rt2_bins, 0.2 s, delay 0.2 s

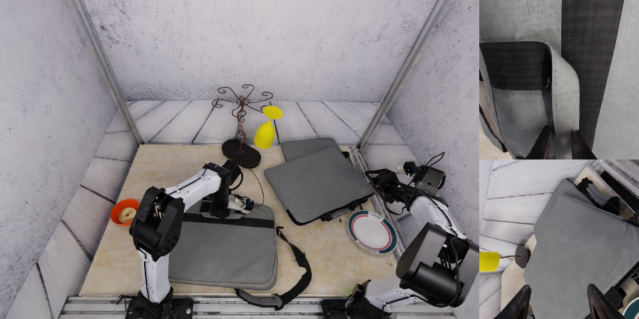R 391 -426 189, 81 27 -52, -28 -61 -75, 54. L 310 121 70, 0 -4 -100, -100 7 0, 17. Camera -128 63 876, 66 0 -75, 0 -100 1

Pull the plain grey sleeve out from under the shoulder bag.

0 138 121 144 123 116 125 93 128 128 128 128 128 128 242
